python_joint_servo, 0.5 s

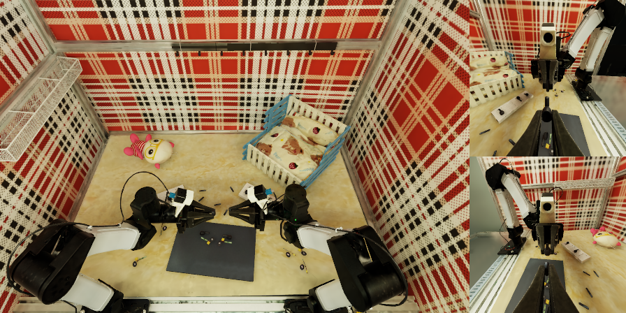R joints 20 84 26 56 -71 1, 232 -52 204, -1 100 -1, 100 1 -4, 5. L joints -26 88 27 57 62 1, 232 23 193, 1 -100 -3, -100 -1 4, 14. Camera -118 -56 885, 64 0 -77, 0 -100 0
right.servo_j([0.342, 1.464, 0.460, 0.984, -1.236, 0.016])
right.gripper.move(0.005)
left.servo_j([-0.456, 1.531, 0.474, 1.001, 1.087, 0.014])
left.gripper.move(0.014)

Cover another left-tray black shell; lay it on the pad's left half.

right.servo_j([0.342, 1.458, 0.475, 0.974, -1.236, 0.010])
right.gripper.move(0.000)
left.servo_j([-0.452, 1.536, 0.485, 1.031, 1.101, 0.017])
left.gripper.move(0.009)
